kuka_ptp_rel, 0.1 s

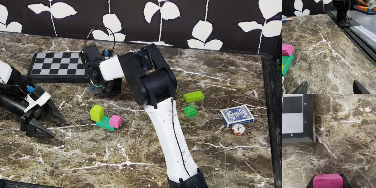R joints 44 125 87 -19 23 30, 433 1 30, 63 4 -77, 9 -100 2, 31. L joints -11 103 44 -45 73 103, 193 102 74, -26 -93 -26, -97 26 2, 62. Camera -565 -276 937, 73 12 -67, 16 -99 0

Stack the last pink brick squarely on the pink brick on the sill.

R: PTP_REL {A1 -1.53, A2 -1.20, A3 -0.06, A4 -3.35, A5 -3.18, A6 -2.98}
R: GRIP(0.0)
L: GRIP(63.0)
